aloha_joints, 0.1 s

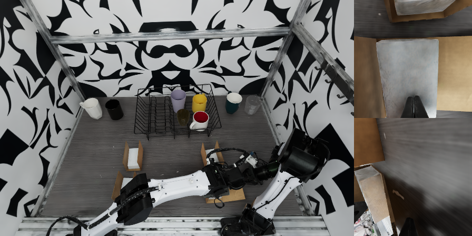R joints -41 115 49 -65 -37 -54, 182 -328 14, 0 79 -61, -2 -61 -79, 0. L joints -77 140 123 -59 -11 -74, 146 -204 49, 24 -16 -96, -4 -99 16, 0. Camera -101 -44 868, 62 -3 -78, -9 -100 -3
[-1.350, 2.449, 2.140, -1.032, -0.197, -1.299, 0.00, -0.713, 2.008, 0.862, -1.130, -0.641, -0.938, 0.00]

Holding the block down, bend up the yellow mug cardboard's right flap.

[-1.351, 2.487, 2.116, -1.042, -0.175, -1.296, 0.00, -0.675, 1.937, 0.869, -1.286, -0.750, -0.971, 0.00]
